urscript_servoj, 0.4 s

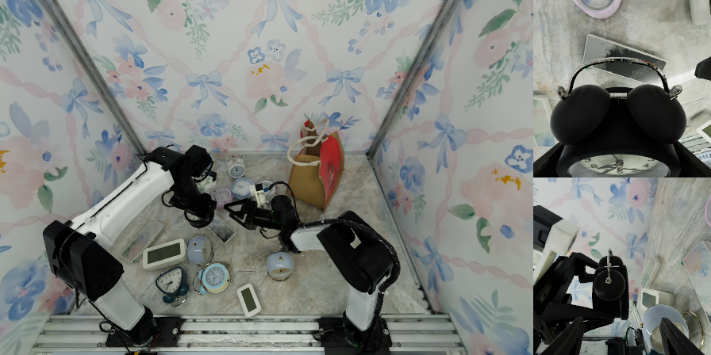R joints 38 109 47 58 -38 78, 315 69 168, 24 97 -7, 13 -10 -99, 67. L joints -24 102 98 -84 0 0, 303 171 182, 2 0 -100, -41 -91 -1, 84. Camera -46 -48 796, 63 0 -78, 0 -100 0
servoj([0.6604, 1.9022, 0.8178, 1.0143, -0.6629, 1.3687]) # right
rq_move(68) # right
servoj([-0.4274, 1.7765, 1.7161, -1.4733, -0.0050, 0.0000]) # left
rq_move(21) # left

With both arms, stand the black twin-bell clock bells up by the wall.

servoj([0.6758, 1.9118, 0.8539, 0.9954, -0.6449, 1.3738]) # right
rq_move(71) # right
rq_move(85) # left
